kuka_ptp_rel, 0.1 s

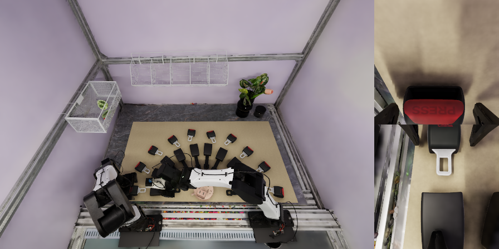R joints 71 125 89 -18 -12 -15, 140 222 44, -1 62 -79, 100 0 -2, 0. L joints 34 79 38 -58 12 -55, 152 362 25, -1 -25 -97, 100 -1 0, 80. Camera -111 69 912, 61 0 -79, -3 -100 -2

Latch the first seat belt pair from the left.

R: PTP_REL {A1 -0.04, A2 0.03, A3 0.06, A4 -0.07, A5 -0.13, A6 -0.19}
L: GRIP(80.1)
